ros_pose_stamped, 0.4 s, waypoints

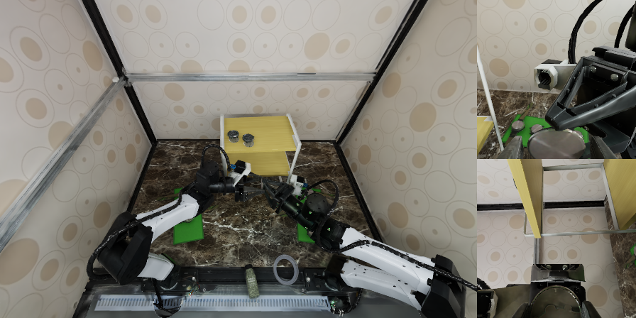R 244 -45 295, 71 70 -2, -2 0 -100, 39. L 248 -26 293, 2 -100 -2, -100 -2 3, 51. Camera -119 53 876, 64 0 -77, 0 -100 1
right_pose: {position: {x: 0.2443, y: -0.0450, z: 0.2948}, orientation: {x: -0.656, y: 0.279, z: -0.267, w: 0.648}}
right_gripper: {position: 0.0386}
left_pose: {position: {x: 0.2482, y: -0.0262, z: 0.2929}, orientation: {x: 0.519, y: -0.491, z: 0.492, w: 0.498}}
left_gripper: {position: 0.0514}

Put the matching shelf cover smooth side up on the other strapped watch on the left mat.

right_pose: {position: {x: 0.2444, y: -0.0451, z: 0.2950}, orientation: {x: -0.656, y: 0.278, z: -0.268, w: 0.649}}
right_gripper: {position: 0.0350}
left_pose: {position: {x: 0.2485, y: -0.0264, z: 0.2946}, orientation: {x: 0.516, y: -0.492, z: 0.495, w: 0.496}}
left_gripper: {position: 0.0411}
